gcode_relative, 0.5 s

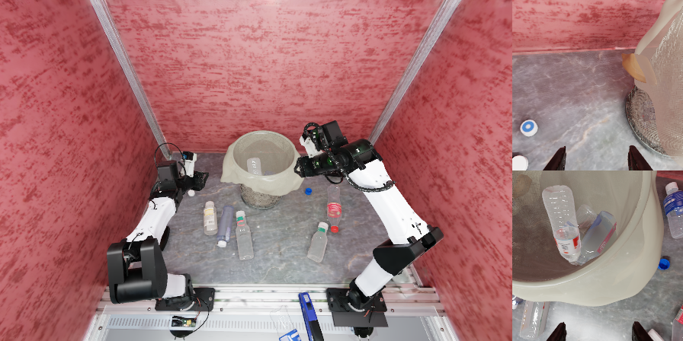R 352 -106 330, 49 31 -82, 34 -93 -15, 43. L 418 281 211, 80 -36 -49, -30 -93 20, 43. Camera -117 63 882, 64 -1 -77, 0 -100 1

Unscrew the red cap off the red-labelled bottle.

T1 G91 G1 X-29.6 Y-44.9 Z-46.9 A-2.3 B5.7 C-6.4 S41.6
T2 G91 G1 X-11.5 Y-42.0 Z49.9 A-0.9 B-0.6 C-8.7 S43.6
